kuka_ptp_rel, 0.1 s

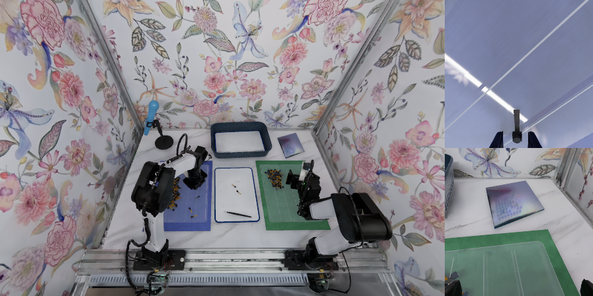R joints 2 89 14 57 14 -1, 364 -334 89, 93 -21 -30, -20 -98 9, 94. L joints -21 112 74 -53 1 -66, 323 182 22, 0 -1 -100, 72 -70 1, 20. Camera -138 65 873, 64 -1 -76, 0 -100 1

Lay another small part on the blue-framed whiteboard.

L: GRIP(2.6)
